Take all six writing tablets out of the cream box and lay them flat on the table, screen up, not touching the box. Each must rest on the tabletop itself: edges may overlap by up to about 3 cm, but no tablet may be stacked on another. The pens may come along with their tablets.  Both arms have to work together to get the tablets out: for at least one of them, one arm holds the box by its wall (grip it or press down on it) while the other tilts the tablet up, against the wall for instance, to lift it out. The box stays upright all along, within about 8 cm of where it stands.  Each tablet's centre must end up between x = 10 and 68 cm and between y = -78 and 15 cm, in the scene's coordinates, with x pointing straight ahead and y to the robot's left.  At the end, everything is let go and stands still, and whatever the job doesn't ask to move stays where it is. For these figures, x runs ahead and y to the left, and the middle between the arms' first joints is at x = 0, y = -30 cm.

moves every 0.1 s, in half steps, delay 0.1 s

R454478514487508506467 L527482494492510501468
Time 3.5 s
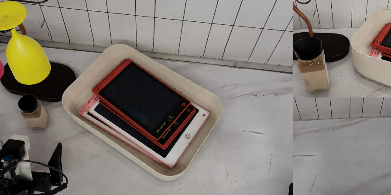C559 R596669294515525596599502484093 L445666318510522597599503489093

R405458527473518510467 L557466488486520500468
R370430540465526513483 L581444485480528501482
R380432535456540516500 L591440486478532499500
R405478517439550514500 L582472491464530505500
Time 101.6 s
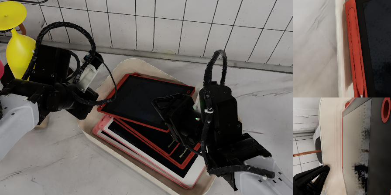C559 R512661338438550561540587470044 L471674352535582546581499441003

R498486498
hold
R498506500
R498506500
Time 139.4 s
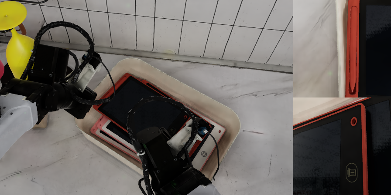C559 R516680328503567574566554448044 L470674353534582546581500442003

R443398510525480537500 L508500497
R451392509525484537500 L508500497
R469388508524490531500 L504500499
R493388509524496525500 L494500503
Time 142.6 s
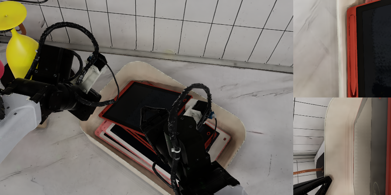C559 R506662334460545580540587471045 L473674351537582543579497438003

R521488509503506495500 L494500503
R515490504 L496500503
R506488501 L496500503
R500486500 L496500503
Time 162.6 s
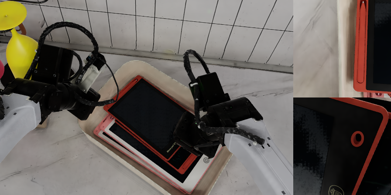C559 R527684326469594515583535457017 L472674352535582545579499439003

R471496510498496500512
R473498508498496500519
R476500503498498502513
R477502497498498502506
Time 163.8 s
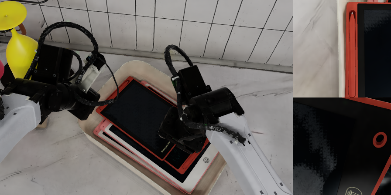C559 R520683328472595513585531457043 L472674352535582545579499439003

R475498509504496512500
R475498509504496512500
R475498509504496512500
R475498509506496511500
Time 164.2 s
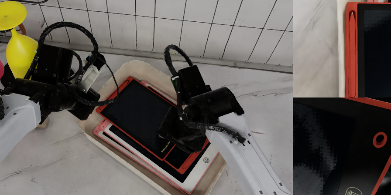C559 R520683328472595513585531457043 L472674352535582545579499439003

R475498509506496511500
R475498509506496511500
R475498509506496511500
R475498509506496511500
R475498509506496511500
R475498509506496511500
R459484522515492518500
R442470532523486523500
R438466537527484523500
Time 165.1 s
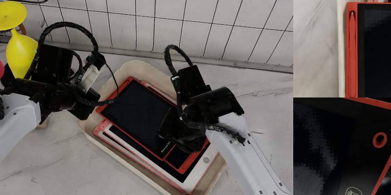C559 R520683328472595513585531457043 L472674352535582545579499439003

R435464541531482522500
R434460549539478517500
R433458556544478512500
R435452555550478511500 L506500497
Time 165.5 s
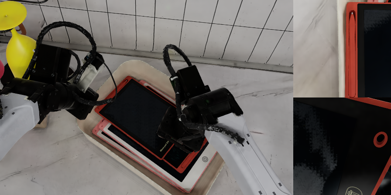C559 R519683328471595514586532460043 L471674352535582545580499440003

R435446557556480513500 L508500497
R439444553558480512500 L512500496
R440444549556480513500 L510500497
R440440549556480513500 L510500497
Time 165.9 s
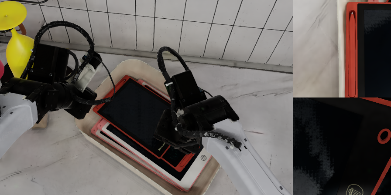C559 R518683329475594522589532466043 L470674352535582545580499441003

R440438549556480515500 L510500497
R440434549556480515500 L510500497
R440432547559478516500 L510500497
R440430547559480516500 L510500497
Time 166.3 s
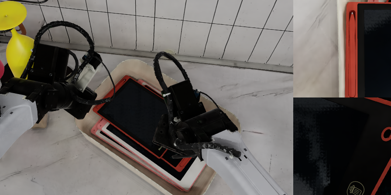C559 R518683328478592532591531473043 L470674352535582545580499441003

R439426545559480516500 L510500497
R439424543557480516500 L508500497
R441422542557480518500 L508500497
R441420540557480520500 L508500497
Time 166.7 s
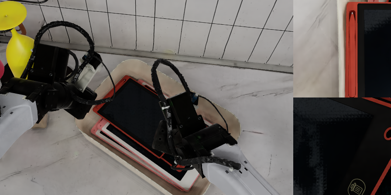C559 R518683328480588543593531479043 L470674352535582545580499441003

R441418538557480520500 L508500497
R442418534557480518500 L508500497
R446420532555480519500 L508500497
R455430524547482518500 L508500497
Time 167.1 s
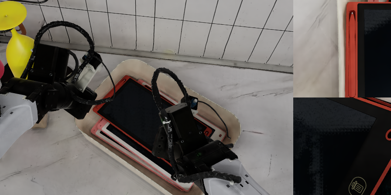C559 R518683328481583552594531485043 L470674352535582545580499441003

R464442517538484515500 L508500497
R473458508528486512500 L508500497
R482472500517490508500 L508500497
R480472501511490509500 L508500497
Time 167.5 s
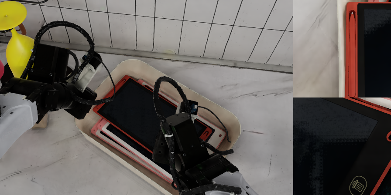C559 R518683327481577561594531490043 L470674352535582545580499441003

R480472501509490509500 L508500497
R480472501507488509500 L508500497
R480472501507488509500 L508500497
R480472501507488509500 L508500497
R480472501507488509500 L510500497
R480472501507488509500 L508500497
R480472501507488509500 L508500497
R480472501508488511500 L508500497
R480472501508488511500 L508500497
R480472501507488509500 L508500497
R480472501507488509500 L508500497
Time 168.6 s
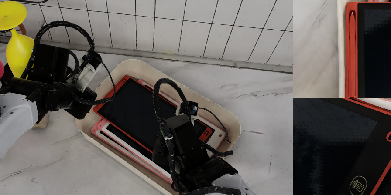C559 R518683327481576562595531491043 L470674352534582545580499441003

R480472501507488509500 L508500497
R469464508512492513500 L508500497
R458454516516496516500 L508500497
R460454518517506518500 L508500497
R458450520515516520500 L508500497
R460452520513524520500 L508500497
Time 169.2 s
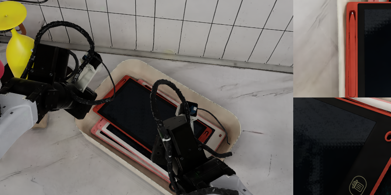C559 R518683328484575564595530487043 L470674352534582545580499441003

R461454522511528523500 L508500497
R459454522511530525500 L508500497
R459454522512530527500 L508500497
R457454522512528529500 L510500497
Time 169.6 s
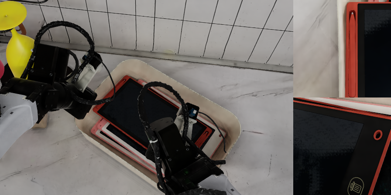C559 R518683328496575567591530471043 L470674352534582545580499441003

R455452522513528533500 L508500497
R453450523515524536500 L508500497
R451448525517522538500 L508500497
R449446525520518542500 L508500497
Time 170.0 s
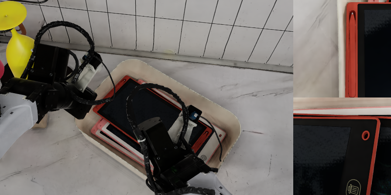C559 R518682329506573568584533456043 L470674352534582545580499441003

R445444528522516545500 L508500497
R445442526525512547500 L508500497
R445442526529508547500 L508500497
R451448523526504543500 L508500497
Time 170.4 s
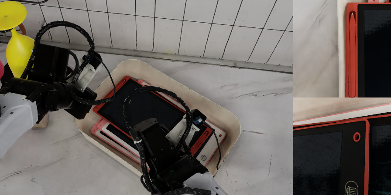C559 R519682330510571569575540448043 L470674352534582545580499441003

R456452518526500541500 L508500497
R465462513517496534500 L510500497
R475472505512494527500 L508500497
R473474506507492525500 L508500497
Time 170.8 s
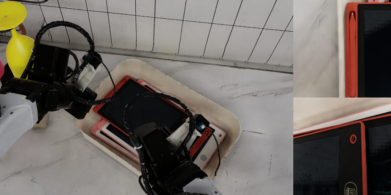C559 R519682330511567573570546446044 L470674353534582545580499441003

R473472506507492523500 L508500497
R473474506505492522500 L508500497
R473474506505490522500 L508500497
R473474506505490522500 L508500497
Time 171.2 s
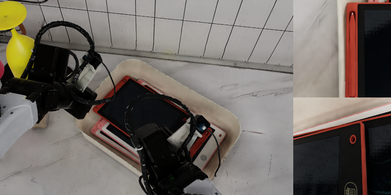C559 R519682330511567574570548446043 L470674353534582545581499441003

R473474506505490522500 L508500497
R473474506505490522500 L508500497
R473474506505490522500 L508500497
R473474506505490522500 L508500497
R473474506505490522500 L508500497
R473474506505490522500 L508500497
R473474506505490522500 L508500497
R471474506505490522500 L508500497
R455458508506486527500 L508500497
R439442512507480533500 L508500497
R439430514511480537500 L508500497
R440418516516482542500 L508500497
R440408516520482546500 L508500497
R439400514523480551500 L508500497
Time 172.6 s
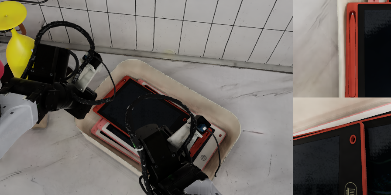C559 R519682330511566574569549446043 L470674353534582545581499441003

R439392514525480553500 L508500497
R439386512525480553500 L508500497
R439380512527478551500 L508500497
R439372514529478553500 L508500497
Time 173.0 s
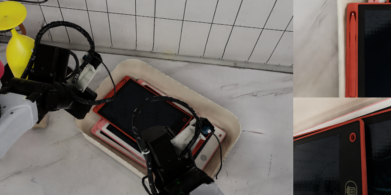C559 R518681329504566575565556448044 L470674353534582545581499441003

R442364518531478552500 L508500497
R448358521531480552500 L508500497
R457354524533480550500 L508500497
R467348527535482550500 L508500497
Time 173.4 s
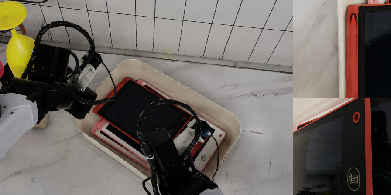C559 R514681328491565575560564452044 L470674353534582545581499441003

R480344533537486547500 L508500497
R489340538537488547500 L508500497
R498338543538490545500 L508500497
R504338542540492543500 L508500497
